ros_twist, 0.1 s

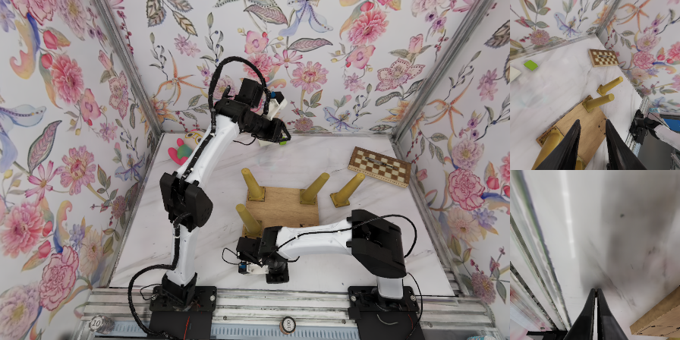R 78 12 18, 1 -13 -99, 100 4 0, 5. L 418 -8 299, 24 -73 -64, -63 -62 47, 34. Camera -148 75 858, 61 1 -79, 0 -100 -1

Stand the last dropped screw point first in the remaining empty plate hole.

right_twist: {linear: {x: 0.000, y: 0.000, z: 0.000}, angular: {x: 0.00, y: 0.00, z: 0.00}}
right_gripper: {position: 0.021}
left_twist: {linear: {x: 0.000, y: 0.000, z: 0.000}, angular: {x: 0.00, y: 0.00, z: 0.00}}
left_gripper: {position: 0.034}
